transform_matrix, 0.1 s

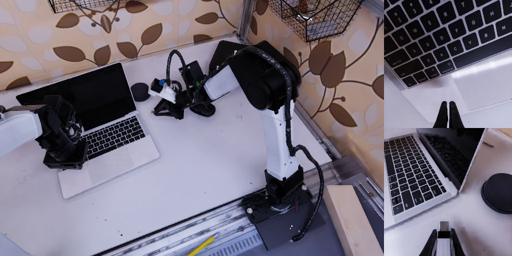R 415 -78 40, 31 79 -53, 92 -38 -4, 13. L 297 204 49, 2 -1 -100, -32 -95 0, 0. Camera -117 3 715, 52 -20 -83, -36 -93 0
right matrix: 0.230 0.923 0.307 0.415 0.474 -0.382 0.793 -0.078 0.850 -0.037 -0.526 0.040; gripper: 0.013
left matrix: 0.947 -0.321 0.015 0.297 -0.321 -0.947 -0.006 0.204 0.017 0.001 -1.000 0.049; gripper: 0.000

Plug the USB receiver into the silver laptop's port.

right matrix: 0.083 0.990 0.111 0.410 0.468 -0.137 0.873 -0.073 0.880 -0.021 -0.475 0.051; gripper: 0.000
left matrix: 0.947 -0.322 0.016 0.297 -0.322 -0.947 -0.006 0.204 0.017 0.001 -1.000 0.049
